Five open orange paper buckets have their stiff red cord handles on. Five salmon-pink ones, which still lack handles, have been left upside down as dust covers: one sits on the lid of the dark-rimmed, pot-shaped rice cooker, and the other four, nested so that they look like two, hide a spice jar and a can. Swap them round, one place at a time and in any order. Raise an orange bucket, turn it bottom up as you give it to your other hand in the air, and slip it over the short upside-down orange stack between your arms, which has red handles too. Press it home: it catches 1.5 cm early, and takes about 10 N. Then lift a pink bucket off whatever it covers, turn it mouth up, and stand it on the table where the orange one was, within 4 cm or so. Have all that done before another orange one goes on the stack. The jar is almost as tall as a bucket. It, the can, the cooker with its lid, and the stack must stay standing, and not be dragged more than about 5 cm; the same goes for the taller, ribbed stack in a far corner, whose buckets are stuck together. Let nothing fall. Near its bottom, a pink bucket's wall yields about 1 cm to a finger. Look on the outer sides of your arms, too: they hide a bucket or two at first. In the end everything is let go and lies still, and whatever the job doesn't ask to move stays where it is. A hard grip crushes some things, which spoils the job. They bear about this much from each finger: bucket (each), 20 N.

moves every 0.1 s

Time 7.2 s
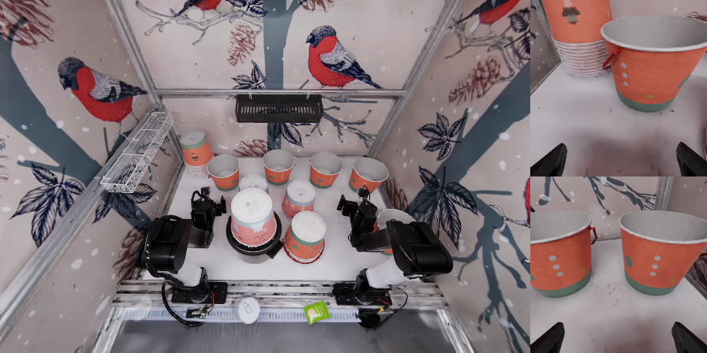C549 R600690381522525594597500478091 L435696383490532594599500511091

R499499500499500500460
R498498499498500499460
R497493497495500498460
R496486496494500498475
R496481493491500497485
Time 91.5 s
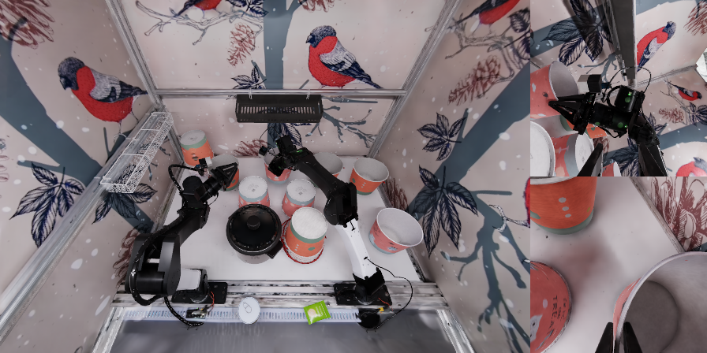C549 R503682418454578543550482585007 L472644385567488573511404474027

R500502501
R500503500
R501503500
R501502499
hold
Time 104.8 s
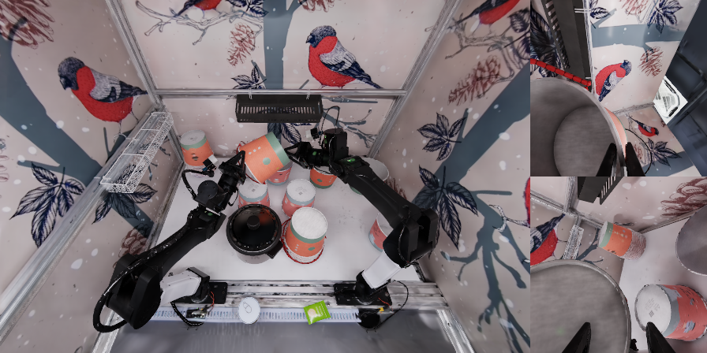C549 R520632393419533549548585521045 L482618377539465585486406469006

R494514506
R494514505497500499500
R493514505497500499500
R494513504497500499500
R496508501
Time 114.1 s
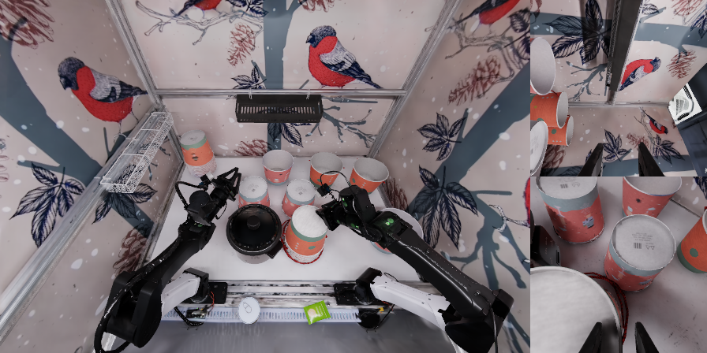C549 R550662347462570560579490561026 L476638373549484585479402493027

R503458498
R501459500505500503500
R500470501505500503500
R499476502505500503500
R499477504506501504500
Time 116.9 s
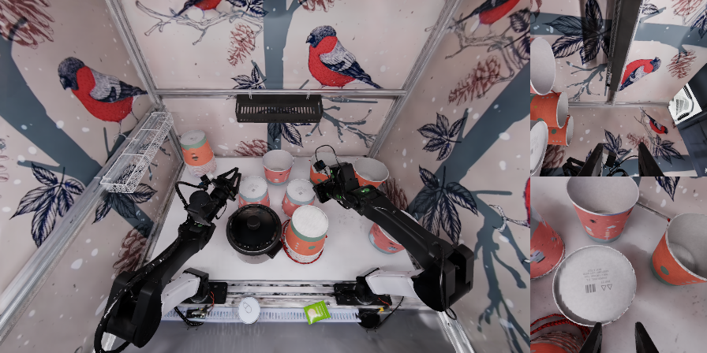C549 R552664377475570567589489544026 L476638373549484585479402493027

R501507537504508502500
R501498522504505502500
R501496513503503502500
R501500506501502502500
R501503504
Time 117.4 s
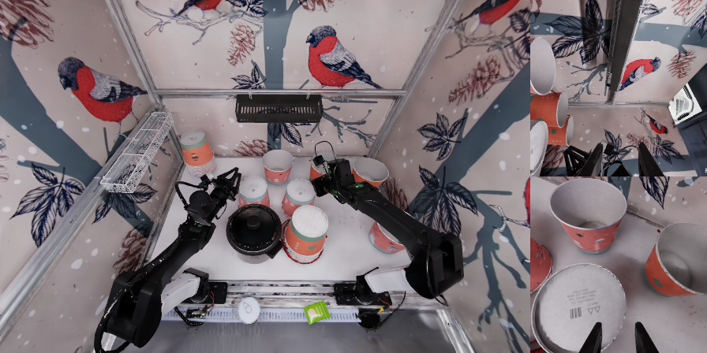C549 R552664383477566571591489540026 L476638373549484585479402493027

R500504503
R500505502
R500505501
R500504501
R500503500
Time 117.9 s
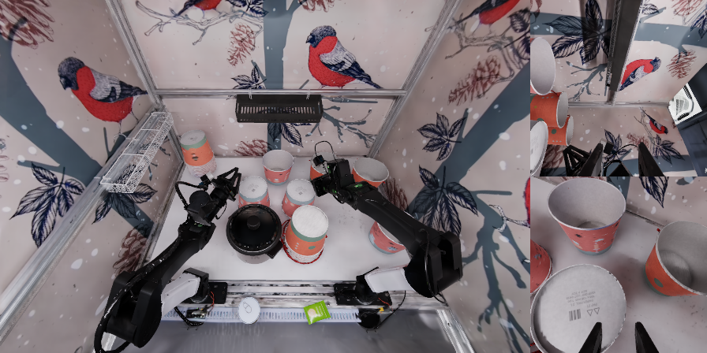C549 R552664384477567571592490539026 L476638373549484585479402493027

R500502500
hold
hold
R500507502
R499511504
R499522509500501499500
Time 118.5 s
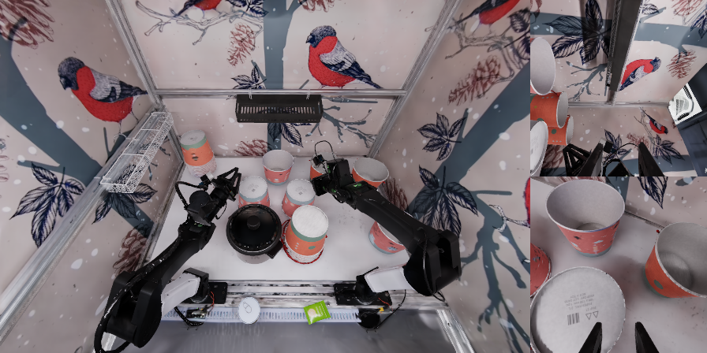C549 R551665385477566572592490538026 L476638373549484585479402493027

R499531513
R499533512
R500528511
R499520509
R498517507
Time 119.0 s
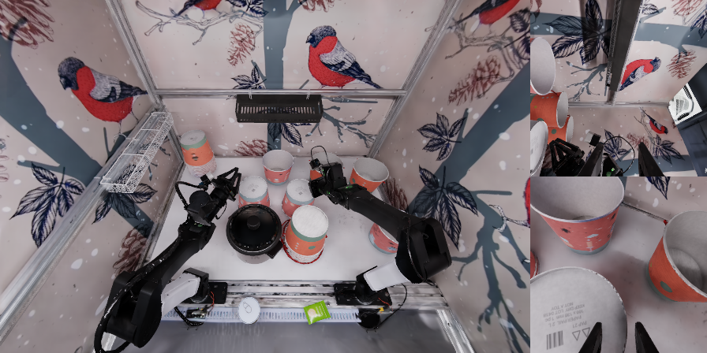C549 R551675390479567571592490537026 L476638373549484585479402493027

R498518505
R499518504
R500514502
R500510500
R500507498
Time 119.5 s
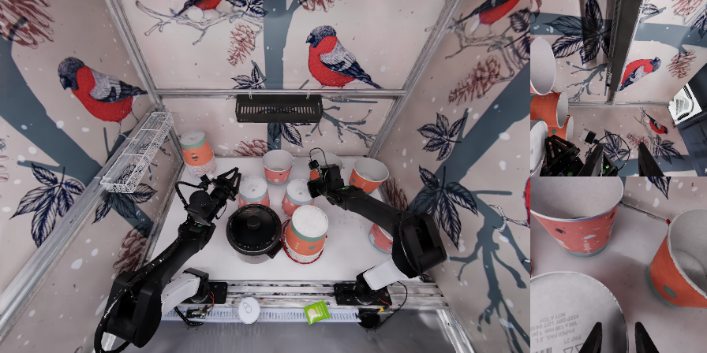C549 R551678392478566572593490537026 L476638373549484585479402493027

R501507497
R501508496
R501509495
R501508496
R501504497
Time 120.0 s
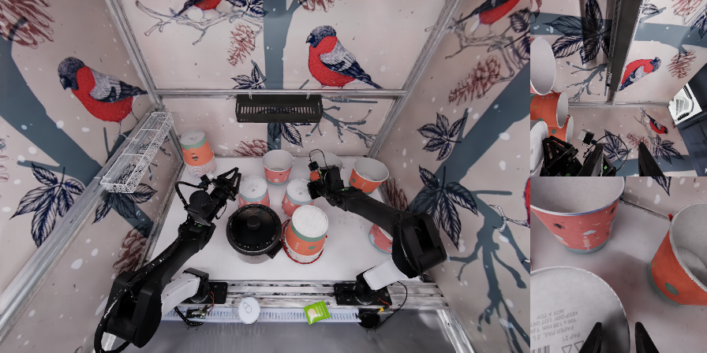C549 R551680392479566572592490537026 L476638373549484585479402493027

hold
hold
hold
R500500499500500500479
R500500499500500500479
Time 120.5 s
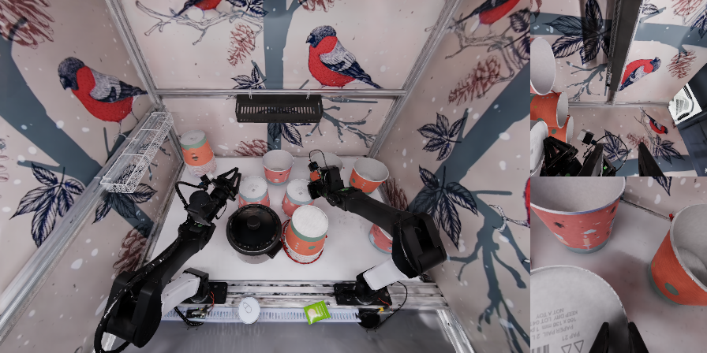C549 R551680391479567572592489537009 L476638373549484585479402493027

R500500499500500500491
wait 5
R500494500
R500488500
R500482499
R500476499
R500477500
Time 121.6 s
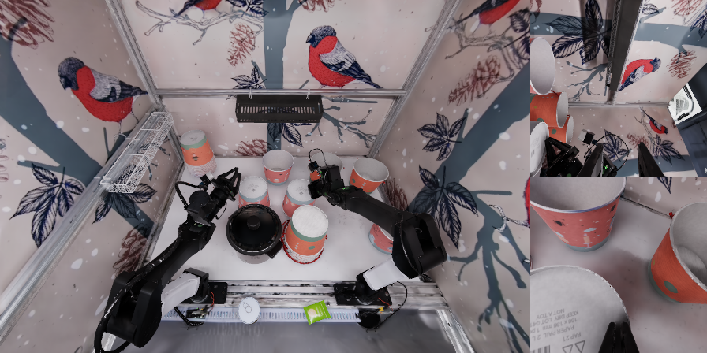C549 R551679391479568571592489537003 L476638373549484585479402493027

R500479501
R500484501
R500486501
R500486501
R500487501
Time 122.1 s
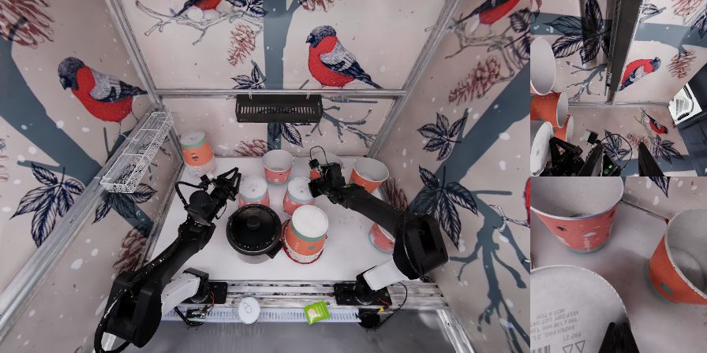C549 R551676391479568571592489537003 L476638373549484585479402493027

R500491501
R500495501
R499498501
R499498501
R499498501
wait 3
R500492501 L500500500500500500524
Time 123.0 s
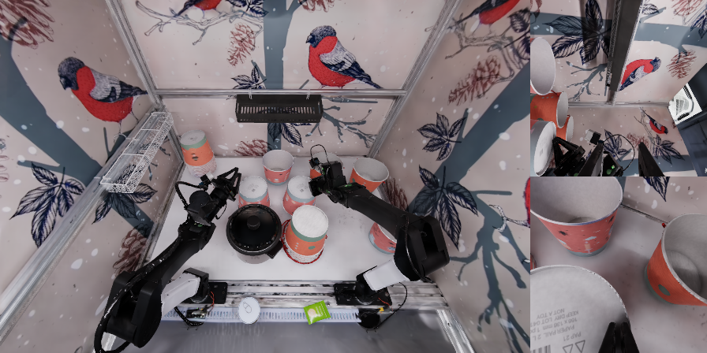C549 R551674391479567571592489537003 L476638373549484585479402493032

R500485501 L500500500500500500524
R500474500 L500500500500500500513
R501468498
R502463496
R502462494
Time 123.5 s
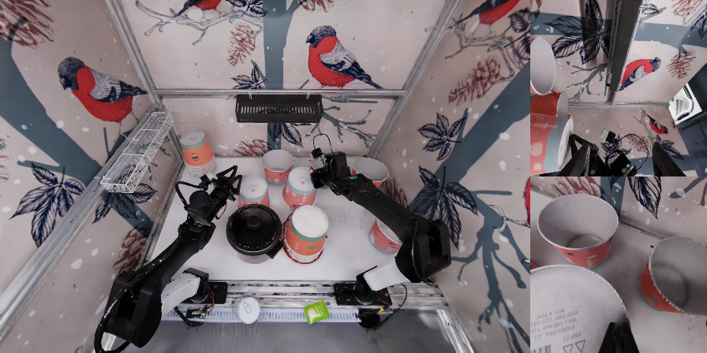C549 R551660393478564574592489537003 L476638373549484585479402493050

R502463493496500498500
R503466492495500498500
R503466492494500500500
R502469492493500503500
R492479493490500515500
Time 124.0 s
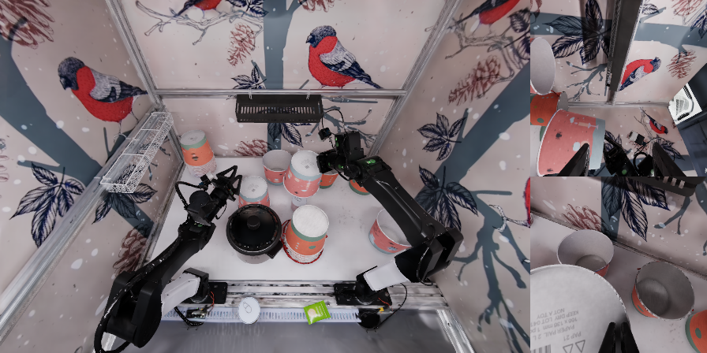C549 R551635391475559577593491536003 L476638373549484585479402493050

R480490493486499526500
R469505495482498534500
R461510498480497539500
R456511500480497542500
R454508503481497543500
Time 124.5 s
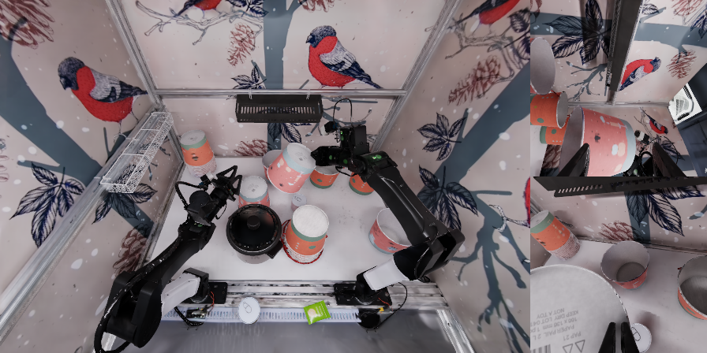C549 R542630389451554568587534535003 L476638373549484585479402493050

R454508504480497543500
R454506505480496543500
R455504506480495543500
R456503506480494542500
R456500506480493541500
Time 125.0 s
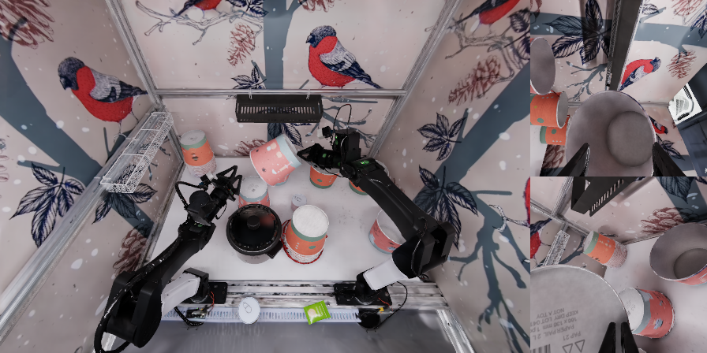C549 R530630390427536558557579523003 L476638373549484585479402493050

R456498504481493540500
R458497502482492538500
R461496501483491535500
R470497501486492527500
R477498501490494521500
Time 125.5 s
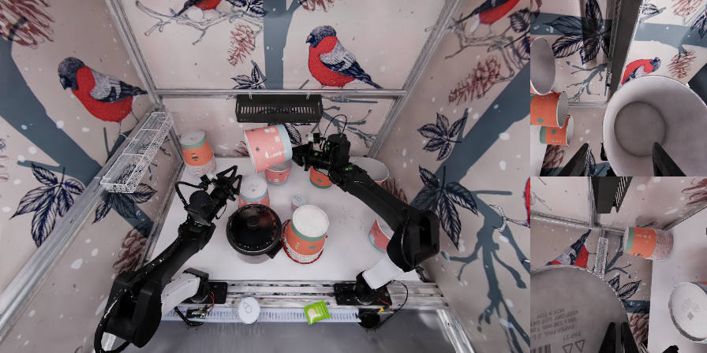C549 R518628392414513549519598508003 L476638373549484585479402493050

R485502499494495513500
R489507499496496507500
R491512500497497503500
R491516501497497501500
R491518501497497500500
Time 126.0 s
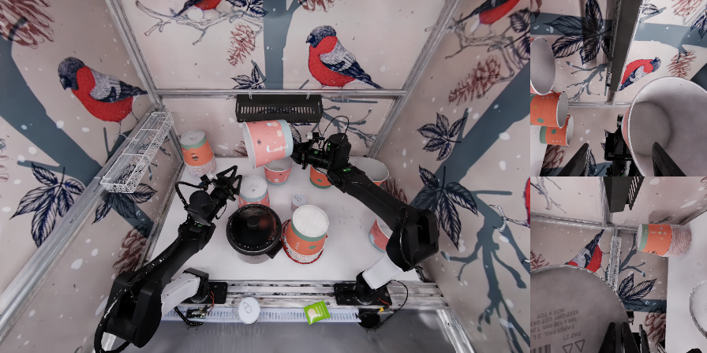C549 R517624392412506547510599507003 L476638373549484585479402493050

R491519501497497500500
R493518501497498499500
R496511501
R498502500
R500498500
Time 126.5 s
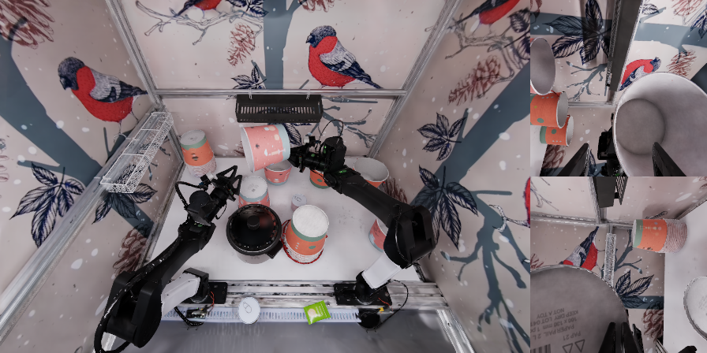C549 R515629392411508545511599504003 L476638373549484585479402493050

R500498500
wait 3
L505500504
L510499508
L519498515500501500500
L526494520501502500500
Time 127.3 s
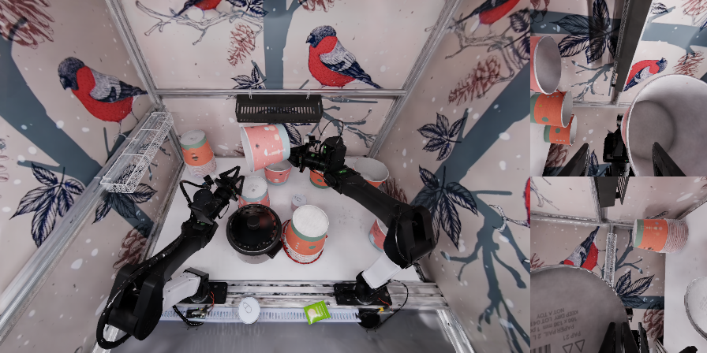C549 R515629392411508545511599504003 L479641376550487586480402497050

L525485519503502499500
L521480516505500499500
L517480513505499499500
L516482512505499499500
L510486509504499500500
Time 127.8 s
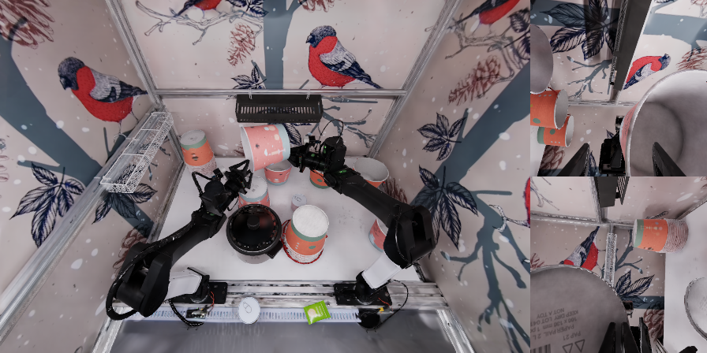C549 R515629392411508545511599504003 L487639382551486585480402497050

L506489505504499500500
L504490502503499500500
L504491501503500500500
L505491501503500500500
L504491501503501500500
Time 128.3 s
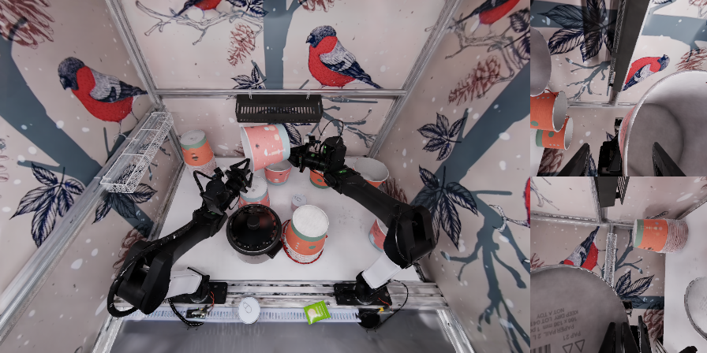C549 R515629392411508545511599504003 L487637382551485585480402495050

L504492501
L502496501
L502499501
hold
hold
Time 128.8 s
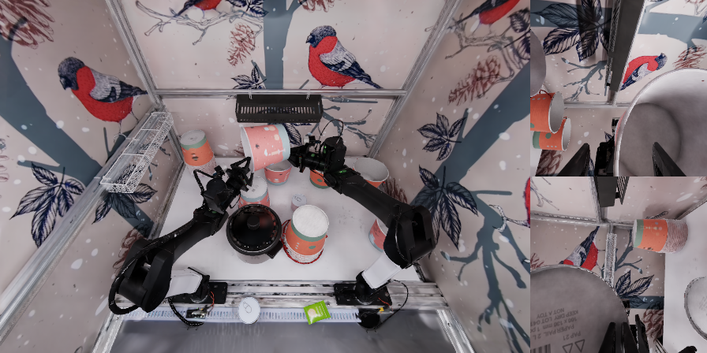C549 R515629392411508545511599504003 L488636383551484585480402494050

L500499499500500500460
L500499499500500500460
L500499499500500500476
hold
hold
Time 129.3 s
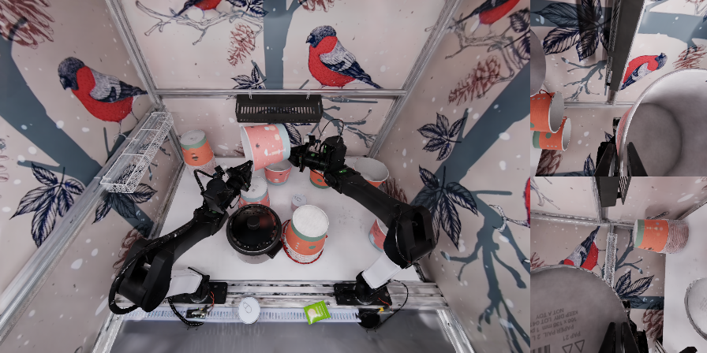C549 R515629392411507545511599505003 L488636383551484585480402494009

hold
hold
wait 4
R500501500499500501524
R500501500499500501524
R500501500499500500514
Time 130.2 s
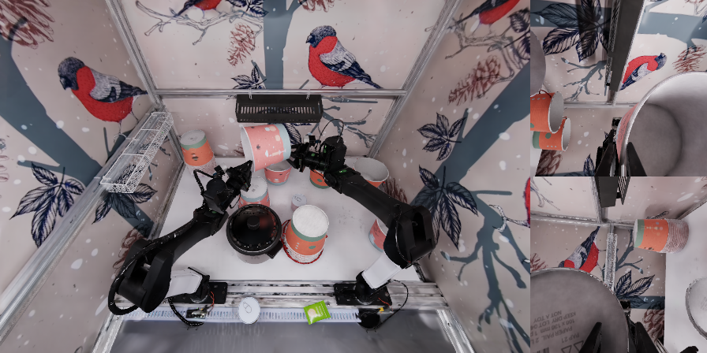C549 R515629392411507545510599504026 L488636383551484585480402493008

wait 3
R507501500 L495500500
R514500500 L490501500
R526503501502500496500 L484502501500499501500
R535506501504501492500 L479505503498499502500
R536514502508501483500 L472513511495497510500
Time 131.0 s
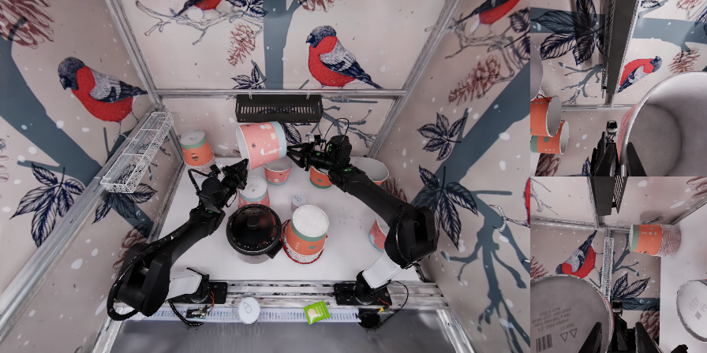C549 R522630394413510547514599505026 L483634383549483586481402492008

R530520502512500476500 L467520518492496517500
R526527505515499470500 L462526528488494525500
R524529508517498468500 L460530534486493531500
R526534513517498465500 L459539539484493535500
R527542517516499463500 L459551541480493537500
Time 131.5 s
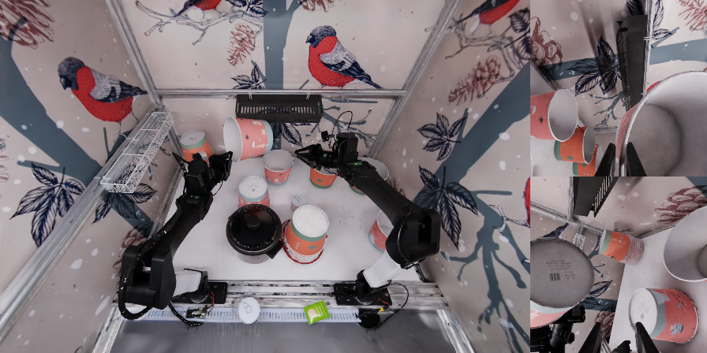C549 R532638397419530551546586522026 L465637396539504592512401499008

R530547520515500461500 L457559539478494538500
R531547519514499460500 L456558536477495539500
R533544520514498459500 L453556532477496539500
R535541521514497458500 L452556529477497540500
R537540521513496458500 L451559522476498540500
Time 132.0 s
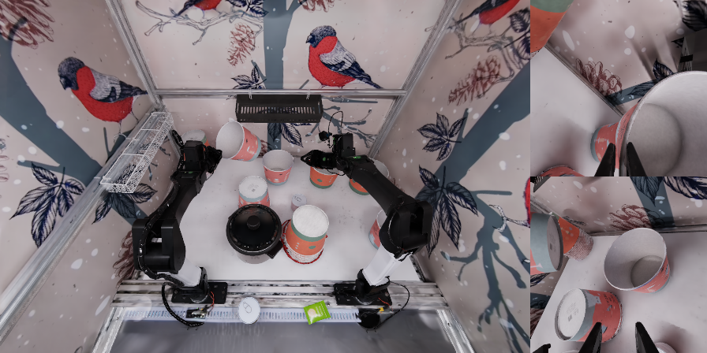C549 R541653405438554557578552535026 L449650411522538590555419521008

R538540521512495457500 L451561517475499540500
R539538521511495456500 L452562512474501539500
R540537522510494456500 L452562509473503539500
R538533520509494458500 L456562505473504536500
R537529520508494460500 L460561502473504534500
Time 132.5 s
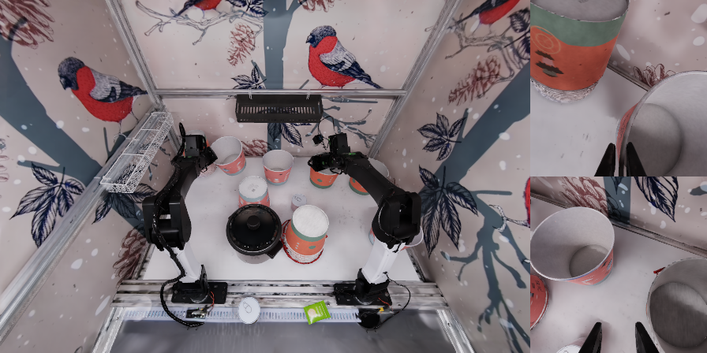C549 R553666413466571562589504545026 L433666419500565576585459534008

R531522515505496468500 L471557498478502524500
R524515511504497476500 L480552495484501516500
R517508506502498485500 L486543494489500509500
R511504503501499491500 L490537495493499505500
R508504502500500495500 L492533496494499502500
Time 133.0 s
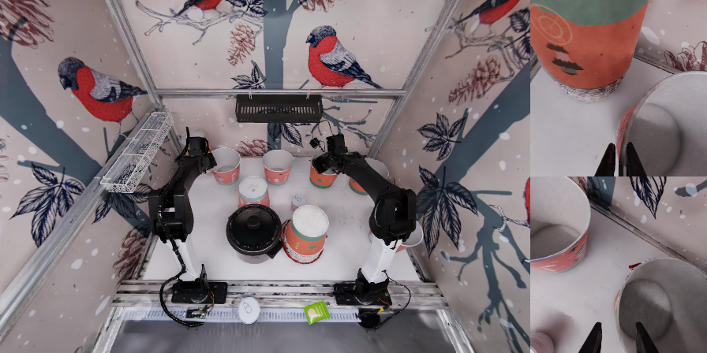C549 R558670416480574564585481548026 L428676418491573568591479535008

R506503502499500497500 L493530497495498501500
R505503501 L494525498495498501500
R505503501 L494524498495498501500
R504504501 L494524497495498500500
R503504500 L494524497495498500500
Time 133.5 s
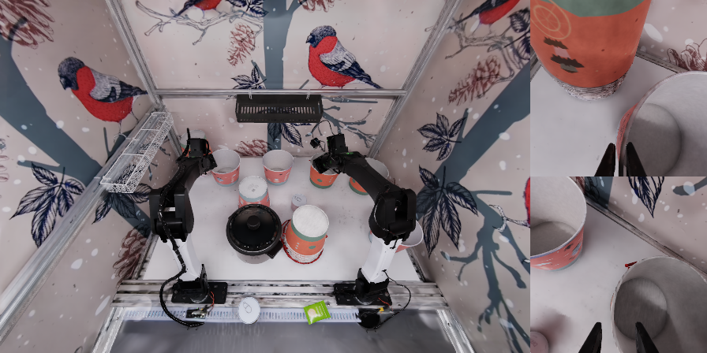C549 R560670416481575564585480549026 L428679418490573567591480536008

R501502500 L495522497495498500500
L495514498497498500500
L496504499
L498499499
L499497500
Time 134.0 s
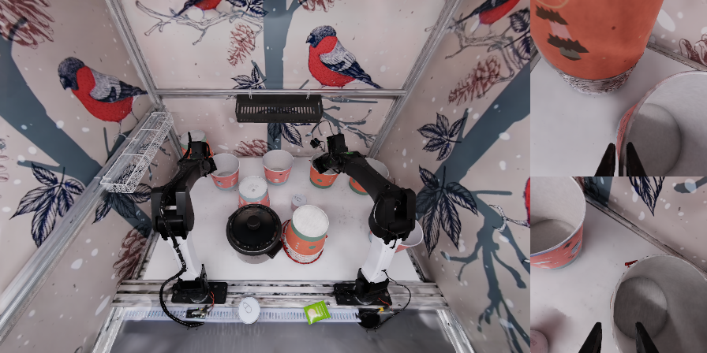C549 R560671416481575563585480549026 L426684418489576564591482538008

L500498500
L500497500
L500498500
L501498500
L500498500
L500498500
L500498500
L501498500
R500506502500500500509 L501498500500500500520
R499512504500500500509 L500498500500501500520
R498523507500500500505 L500498500500501500512
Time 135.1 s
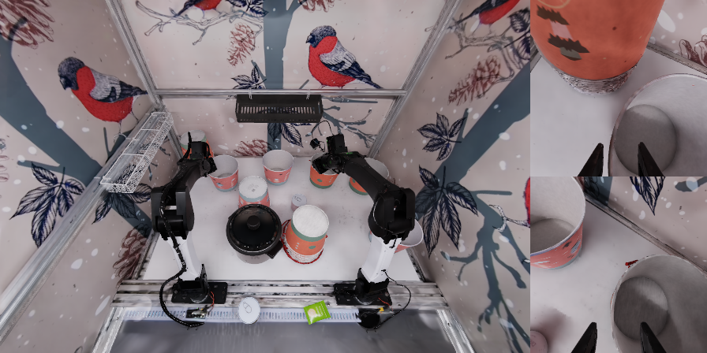C549 R560672417482575563585480549035 L426684418489576564591481538027

R498532509 L501498500
R498534509 L501491497
R499531510 L502484495
R500522511 L504467489
R501517510 L505449484
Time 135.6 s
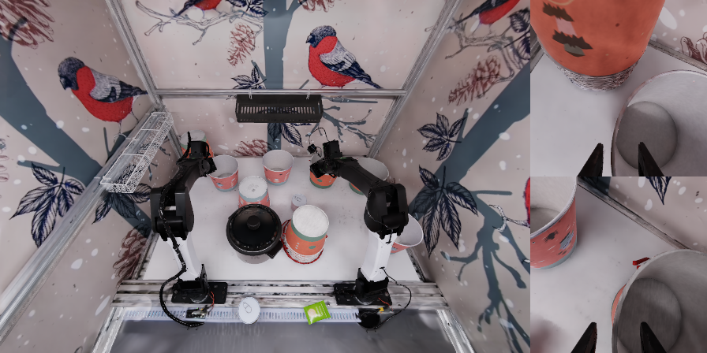C549 R559683420482576562585480549035 L426681416489577563591482538027

R501512506 L523445482505504490500
R500509503 L541453480508508480500
R499506501 L560470478508511471500
R499506500 L573485478506514465500
R499506499 L582489481505517462500
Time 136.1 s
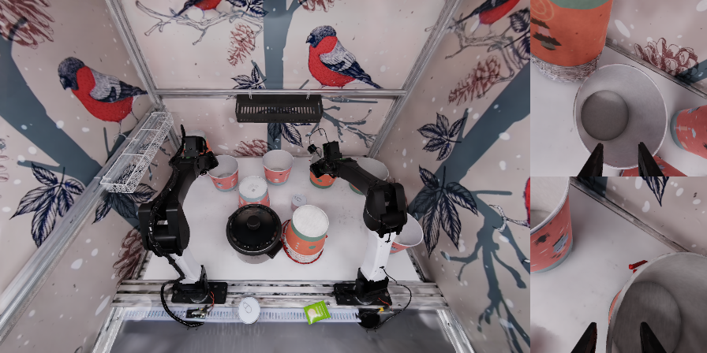C549 R560684422482575564585480548035 L441666409512570571585456529027

R499507499 L584483483506518461500
R499506498 L583475484508518460500
R499504499 L583469483508518460500
L582466482508519460500
L581463481507520461500
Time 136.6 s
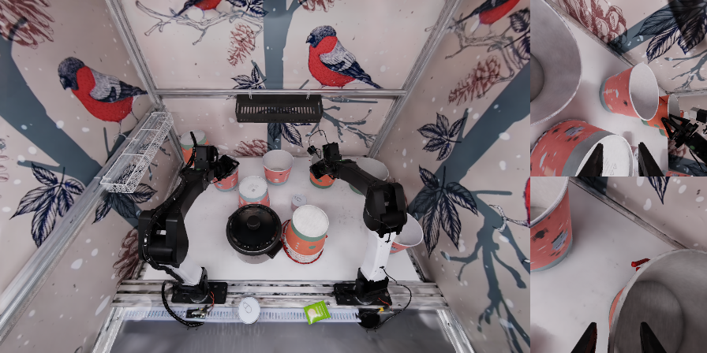C549 R560685422482575564585479548035 L470661402554550568559420512027

L577462480506521462500
L574460478506521463500
L567460478505520466500
L560461478505519469500
L545466483505516476500
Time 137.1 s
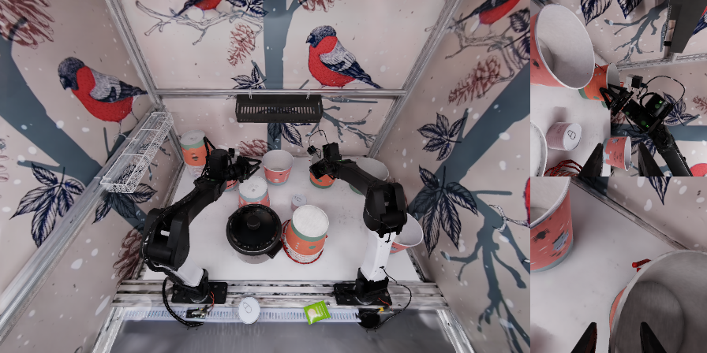C549 R560685421482575564585480549035 L496650394582519554523403500027

L532477487503512483500
L519490493501508490500
L512498495500506494500
L508503497499504497500
L507506497499504499500
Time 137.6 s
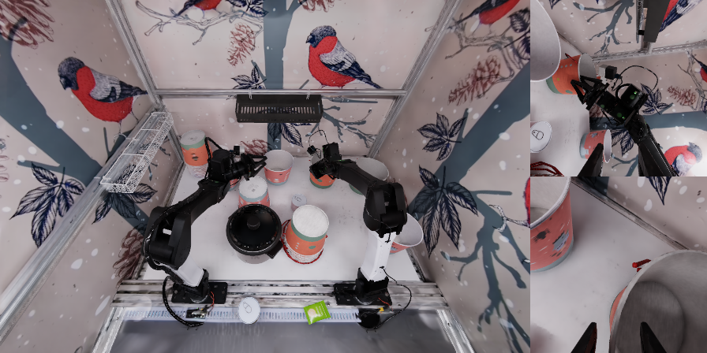C549 R559685421481575564585480549035 L501644392586508550511401496027

L507508498499503500500
L507509498499503500500
L505508498
L503505498
L502501499
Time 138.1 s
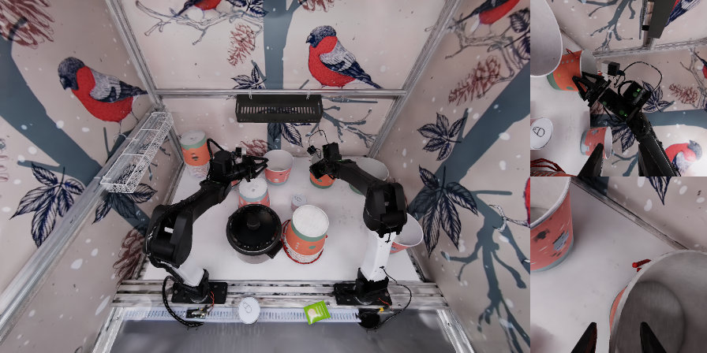C549 R559685421481575564585480549035 L502646392588508548511401497027

hold
hold
hold
hold
hold
R500500499500500500471
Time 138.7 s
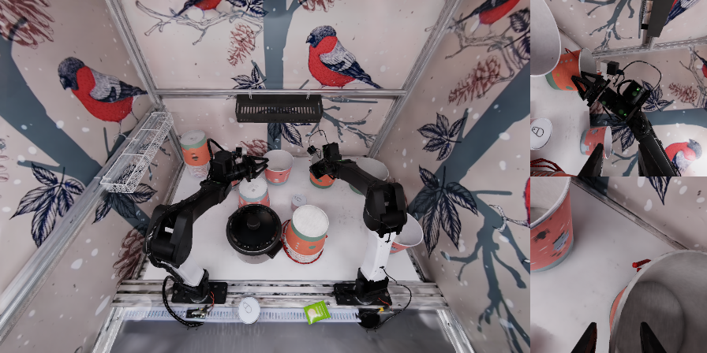C549 R559685421482575564585480549027 L502646391588508547511401496027

R500500500500500500471
R500500500500500500487
hold
hold
hold
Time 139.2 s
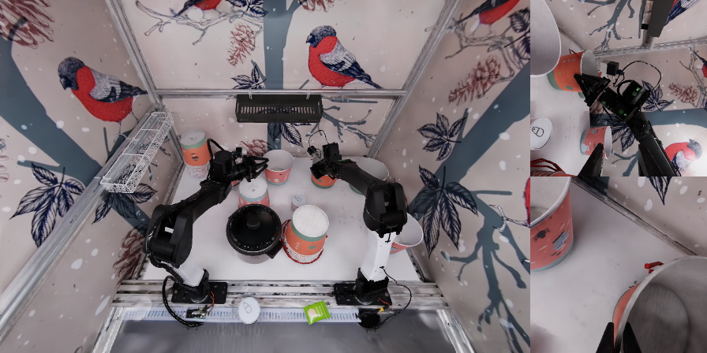C549 R560685421481575564585479549006 L502646391588508547511401496027

R500499500500501500506
hold
hold
hold
R501492500 L499500500500500500520
R501485499 L499500500500500500520
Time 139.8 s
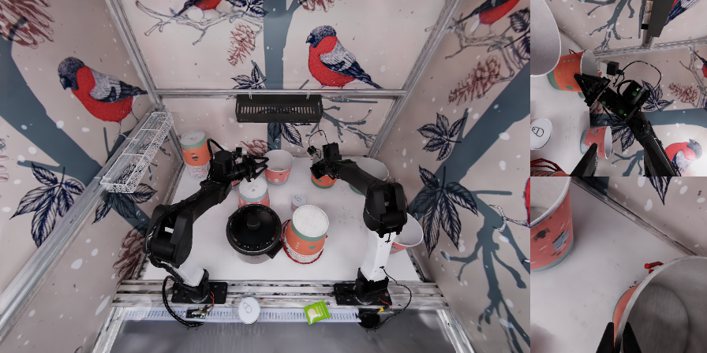C549 R560685421482575563585480549006 L502646391588508547511401496041

R500469497502501503500 L499500500500500500511
R499453495505502507500
R491432487511503517500
R483412479517503526500
R478402471521503534500
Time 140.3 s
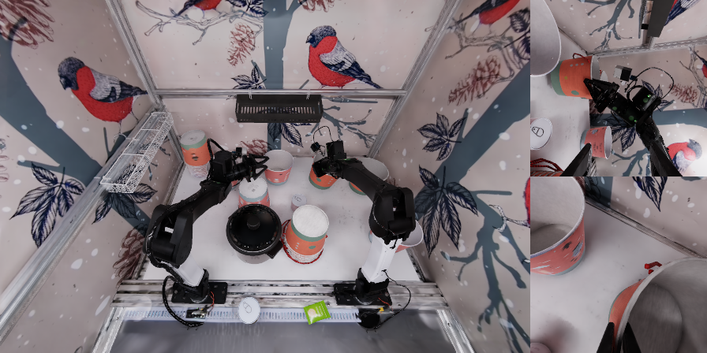C549 R558674415475570566589490545006 L502646391588508547511401496046

R475401470524503538500
R473407470523502540500
R470410469523501541500
R467411465522499543500
R468410460522499544500
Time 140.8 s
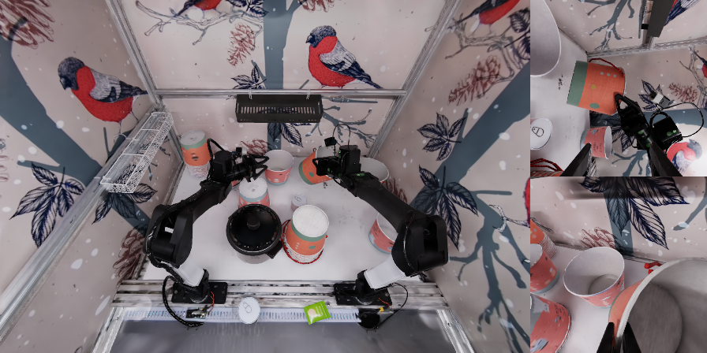C549 R550650402455540580589522539006 L503646391588508547511401496046

R471411455522498545500
R474411451521497545500
R478414447520496546500
R482415445519496546500
R487420446518497545500
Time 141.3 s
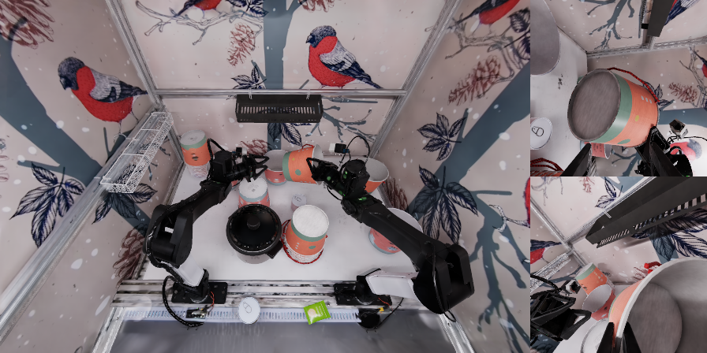C549 R539631383441502581567556548006 L503646391588508547511401496046

R492425449517497544500
R499436460515499536500
R505446470512500529500
R509456481510502520500
R510465486509502513500
